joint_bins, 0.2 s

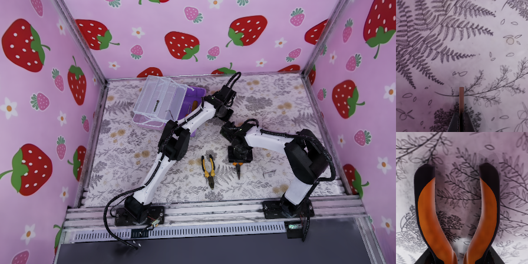R joints 40 99 58 -51 0 44, 215 -125 18, -2 -1 -100, -7 -100 1, 47. L joints -40 151 135 -45 -1 -1, 474 -92 15, 38 -30 -88, -62 -78 0, 4. Camera -166 48 971, 50 0 -87, -4 -100 -3

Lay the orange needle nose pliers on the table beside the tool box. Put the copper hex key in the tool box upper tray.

128 128 128 128 128 128 112 128 122 126 127 127 127 0
